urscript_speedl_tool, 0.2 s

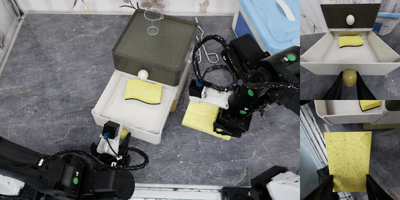R 169 585 297, -23 97 9, 39 1 92, 64. L -83 667 294, 32 31 90, 94 2 -34, 29. Camera 773, -1 85 52, 100 1 0

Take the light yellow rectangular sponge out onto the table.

speedl(in_tool([-0.072, 0.037, 0.101, -0.01, 0.02, -0.01]), a=5) # right
rq_move(92) # right
speedl(in_tool([0.000, 0.000, 0.000, 0.00, 0.00, 0.00]), a=5) # left
rq_move(189) # left
